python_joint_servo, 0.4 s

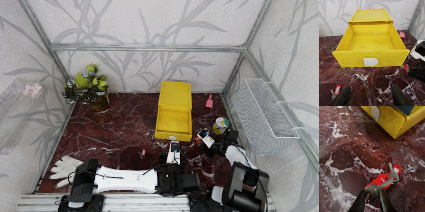R joints -22 76 33 -28 -40 -62, 269 -298 74, 48 50 -72, 73 -69 1, 25. L joints -87 115 96 -48 -68 -65, 179 -120 221, 93 -10 -35, -11 -99 -1, 64. Camera -108 -49 898, 63 -1 -78, 0 -100 1
right.servo_j([-0.379, 1.331, 0.579, -0.485, -0.705, -1.082])
right.gripper.move(0.025)
left.servo_j([-1.512, 2.003, 1.670, -0.844, -1.193, -1.138])
left.gripper.move(0.064)

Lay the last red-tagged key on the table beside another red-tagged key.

right.servo_j([-0.380, 1.418, 0.494, -0.321, -0.674, -1.046])
right.gripper.move(0.022)
left.gripper.move(0.065)
